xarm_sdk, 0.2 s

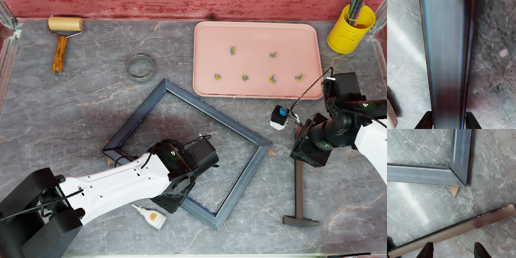R 286 -244 106, 13 22 -97, 86 -50 0, 36. L 193 50 22, 3 1 -100, 83 -55 2, 30. Camera 15 13 836, 40 -1 -92, 0 -100 1
right.set_servo_cartesian([285.6, -243.8, 105.7, 179.9, -14.6, 59.7])
right.set_gripper_position(348)
left.set_servo_cartesian([192.9, 49.5, 21.6, 179.0, -1.3, 56.4])
left.set_gripper_position(291)

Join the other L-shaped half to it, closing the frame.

left.set_servo_cartesian([198.1, 48.4, 22.6, 178.8, -1.0, 55.9])
left.set_gripper_position(174)
